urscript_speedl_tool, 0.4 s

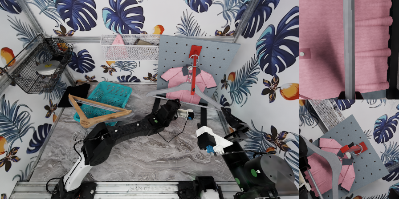R 202 375 220, -25 -2 97, 55 -83 12, 93. L 159 597 468, 48 23 84, -7 97 -23, 9. Camera 798, 0 78 63, 100 0 0

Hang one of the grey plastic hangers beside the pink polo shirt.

speedl(in_tool([0.000, 0.000, 0.000, 0.00, 0.00, 0.00]), a=5) # right
rq_move(0) # right
speedl(in_tool([-0.030, -0.009, 0.067, 0.06, -0.04, -0.03]), a=5) # left
rq_move(255) # left
